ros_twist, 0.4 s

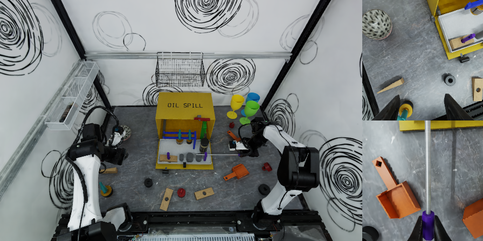R 308 -284 90, -1 26 -97, 100 -3 -2, 15. L 239 328 231, 44 -17 -88, -34 -94 1, 59. Camera -119 63 901, 64 -2 -77, -1 -100 1

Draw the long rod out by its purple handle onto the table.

right_twist: {linear: {x: -0.002, y: -0.104, z: 0.004}, angular: {x: 0.00, y: 0.00, z: -0.03}}
right_gripper: {position: 0.013}
left_twist: {linear: {x: 0.000, y: 0.000, z: 0.000}, angular: {x: 0.00, y: 0.00, z: 0.00}}
left_gripper: {position: 0.059}
